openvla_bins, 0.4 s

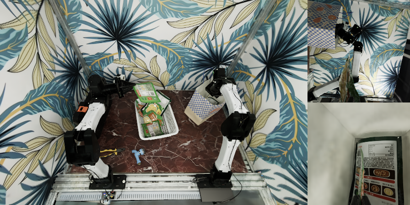R 414 -69 916, 19 16 97, 66 71 -25, 3. L -109 -93 693, 97 -18 14, -3 -71 -70, 4. Camera 880, 2 -62 -78

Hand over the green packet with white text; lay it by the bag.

128 133 133 124 123 133 117 128 128 128 128 128 128 0
